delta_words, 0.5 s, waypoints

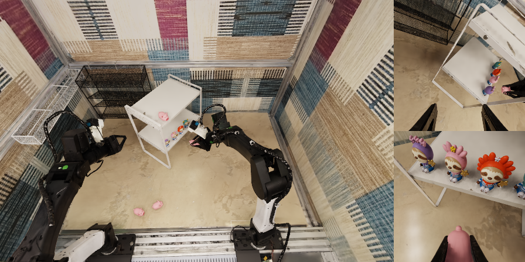R -23 732 518, -78 59 19, 28 6 96, 25. L -326 598 438, 30 48 82, 88 -47 -5, 53. Camera 898, -1 78 63, 100 1 0

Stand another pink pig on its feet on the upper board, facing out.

R left 20 up 133 away 11 tipaway 5 cw 12 tipleft 3 close 8 L down 1 tipaway 0 open 1
